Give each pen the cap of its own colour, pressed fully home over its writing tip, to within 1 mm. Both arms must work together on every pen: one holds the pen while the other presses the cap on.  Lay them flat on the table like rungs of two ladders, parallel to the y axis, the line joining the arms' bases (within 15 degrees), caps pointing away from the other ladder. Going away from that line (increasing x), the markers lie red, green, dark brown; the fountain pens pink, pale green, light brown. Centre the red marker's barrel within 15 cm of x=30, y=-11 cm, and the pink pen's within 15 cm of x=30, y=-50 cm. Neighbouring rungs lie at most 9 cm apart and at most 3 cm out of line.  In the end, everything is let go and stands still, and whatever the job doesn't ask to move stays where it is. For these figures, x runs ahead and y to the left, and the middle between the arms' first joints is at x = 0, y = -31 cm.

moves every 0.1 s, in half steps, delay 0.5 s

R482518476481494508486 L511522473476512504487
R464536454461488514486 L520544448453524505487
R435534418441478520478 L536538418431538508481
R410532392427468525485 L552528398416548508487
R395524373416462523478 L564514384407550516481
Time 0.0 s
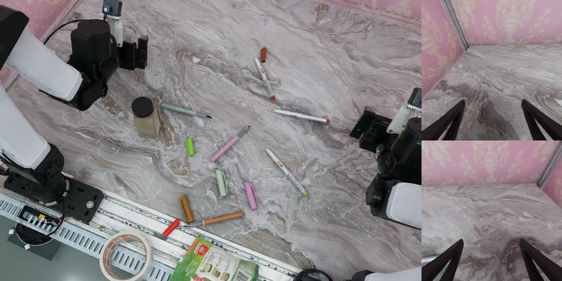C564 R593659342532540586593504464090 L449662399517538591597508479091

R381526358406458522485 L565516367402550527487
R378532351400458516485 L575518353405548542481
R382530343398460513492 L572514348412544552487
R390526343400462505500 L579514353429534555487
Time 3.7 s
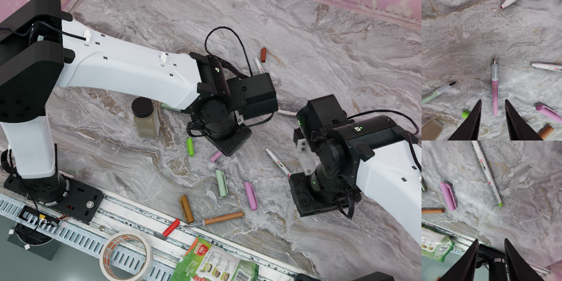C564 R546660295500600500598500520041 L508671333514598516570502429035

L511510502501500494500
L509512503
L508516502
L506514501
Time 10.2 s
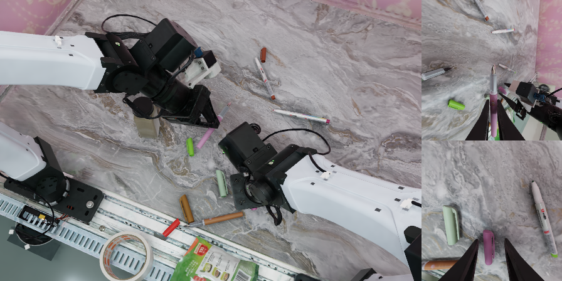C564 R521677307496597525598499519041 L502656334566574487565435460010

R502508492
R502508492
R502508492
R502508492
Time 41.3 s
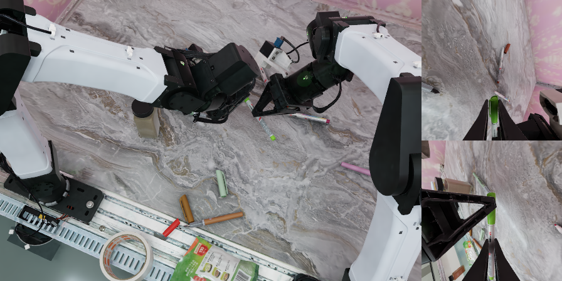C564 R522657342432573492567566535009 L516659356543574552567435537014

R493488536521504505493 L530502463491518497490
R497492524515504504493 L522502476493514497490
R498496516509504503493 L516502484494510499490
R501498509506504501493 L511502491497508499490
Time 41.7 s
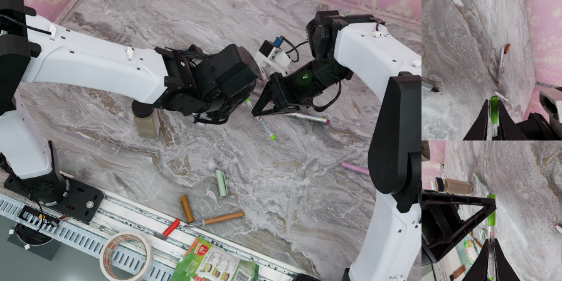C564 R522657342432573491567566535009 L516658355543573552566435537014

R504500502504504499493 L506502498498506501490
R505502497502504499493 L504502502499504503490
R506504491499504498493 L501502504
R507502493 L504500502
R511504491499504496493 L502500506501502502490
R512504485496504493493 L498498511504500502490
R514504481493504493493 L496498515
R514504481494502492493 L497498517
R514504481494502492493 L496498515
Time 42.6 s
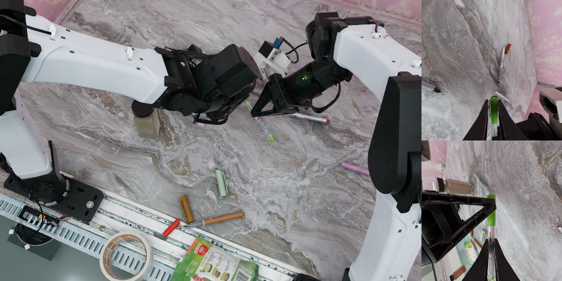C564 R522658342431572492566567534009 L515659355542574552567436537014

R514504481494502492493 L496498515
R514504481494502492493 L496496515
R514504481494502492493 L496498515
R512502482494502492493 L496496515
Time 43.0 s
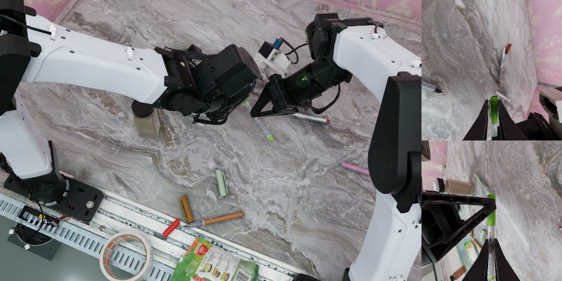C564 R522658342431571492565568534009 L515659355542574552568436537014

R510502483496500493493 L496496515504496502490
R509502484494500494493 L494496516504496502490
R506502484495498496493 L492496517505494504490
R504502485495498496493 L491496516505494504490
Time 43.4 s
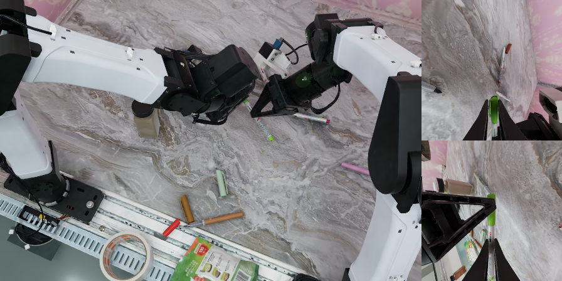C564 R522658342431572492566567534009 L515659355543574552568436536014

R504502485493498497493 L491496516505494504490
R502500499499500498493 L499500503501498502490
R496498512503500501493 L507502488497502499490
R497498509501500502517 L504502492
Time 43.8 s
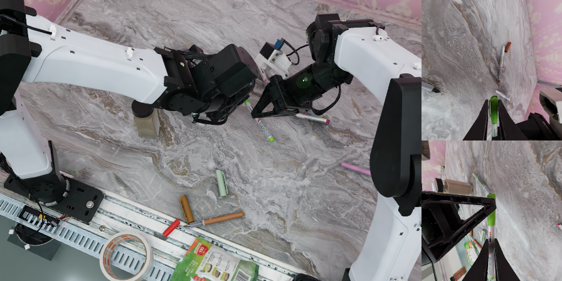C564 R522658342432572493567567533009 L516659355544574551568436536014

R499498506500500500517 L502502496500500500490
R503496508500500500524 L501502494
R500490517505500504511 L505502487
R511468531509500506506 L509504482497506499490
R525448544512500507500 L510504479497506499490
R521454546513500508500 L487510487492502506490
R512476535510498508500 L461516495489498512490
R498500518506496508500 L419522519482486524490
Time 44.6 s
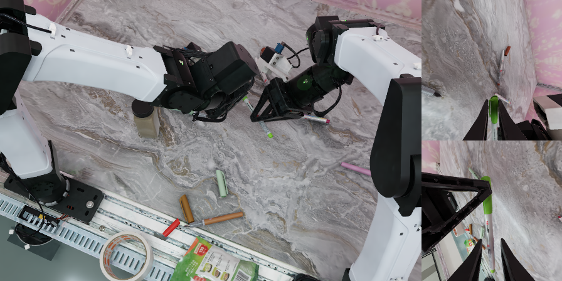C564 R523659339434574489569566530032 L515659357542573553567435536014

R492506517506496508500 L385524536478478532490
R488506493486500483500 L366526552471468536490
R488508465464504457500 L359526552466464540490
R466514439456510431505 L363524554461462538490
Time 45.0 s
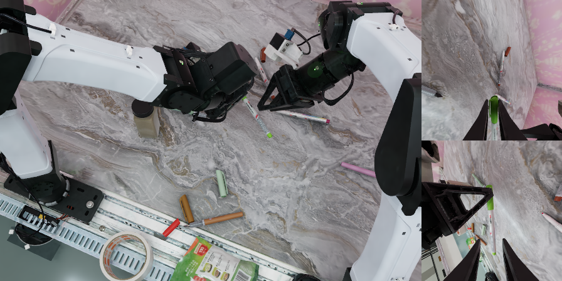C564 R527652343434575492570564530035 L514659357541574553568437537014

R446520420458512415505 L368520555459462535490
R430532407472516408500 L369532552451460535490
R426532412490518406500 L366540544447460536490
R427542424509516420500 L374540549445458530490
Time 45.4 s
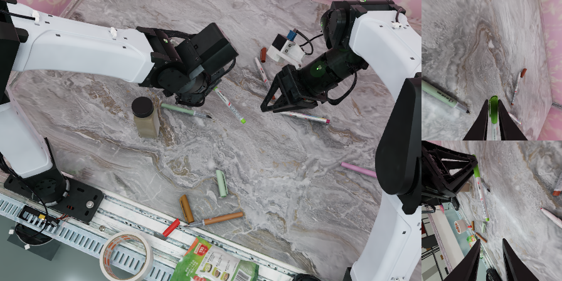C564 R528652341438578489573563527035 L495662367520583552570451552014

R427548431517514433500 L380538554446456524490
R456554460516512460500 L417548539457468515490
R477554491512510482500 L453560517467478508490
R495542513508510497500 L487558487476492504490
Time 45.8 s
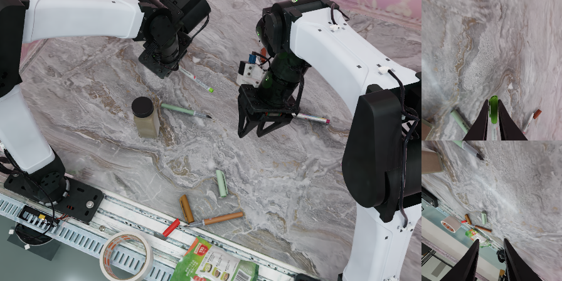C564 R517655326474592470592533520039 L473664381493591540559472575014

R497528524507508500500 L509548482483498500490
R491518523507506503500 L514532486488500496490
R489516519505504504500 L514528486491500497490
R490516517504504502500 L513526484491500497490
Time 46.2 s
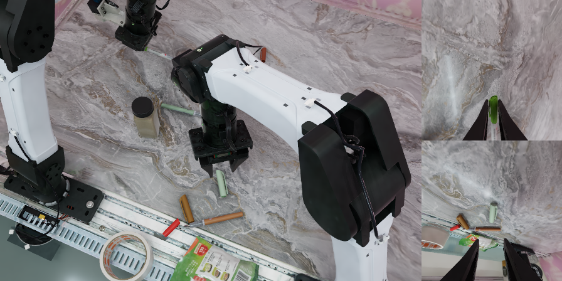C564 R505661311505596471597501523039 L453669395475595519540492591014

R490516517504504502500 L510526483489500498490
R492514513 L509526482489500498490
R493508512 L508526480487500499490
R496502508 L510524479487500499490
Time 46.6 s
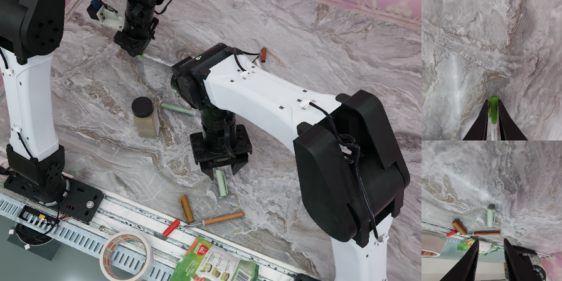C564 R506664311507596473598499521039 L452674395473595514538497592014

R498498504 L509524477487500499490
L508520480489500498490
L506510484492500498490
L502504489
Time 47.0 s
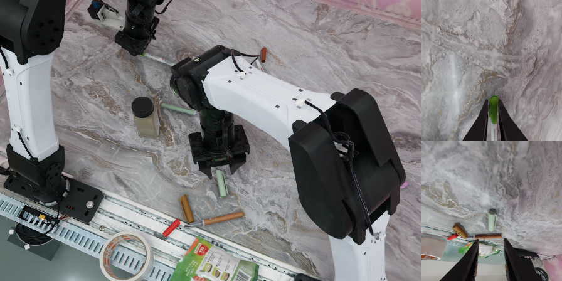C564 R505666312506596474598499519039 L452674396474595515538496592014

L499502491
L498500497
hold
hold
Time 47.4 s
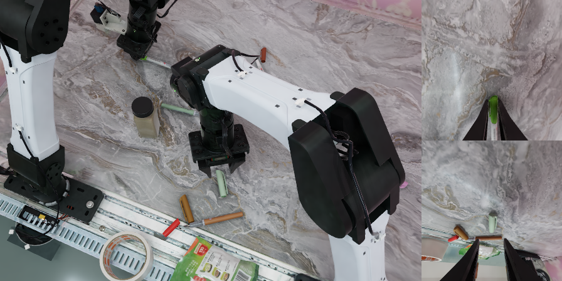C564 R505666313505597474598499519039 L453677394474596511539499592014

hold
hold
R505516497500502500500
R508534494500506500500
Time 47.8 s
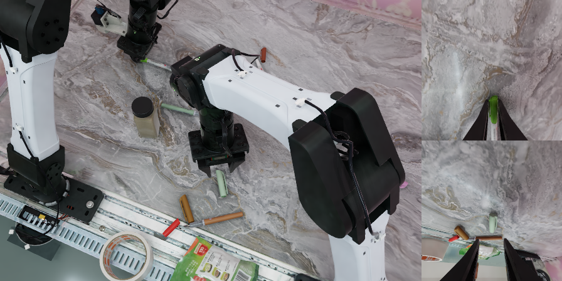C564 R504666313505597475598500519039 L453677393475596509539501592014

R508554494
R507566496
R498558501
R497550502
R497530502 L499500503501498502514
R498518501 L501500502501498502511
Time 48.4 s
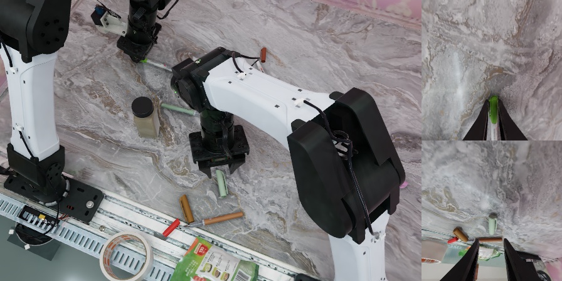C564 R505668313505597474598499518039 L453677393475596509539502592014

R501512497 L499498503501500502522
R502510496 L499494503503500501512
R504510492497500499496 L501474504503500501507
R504508492 L501454504
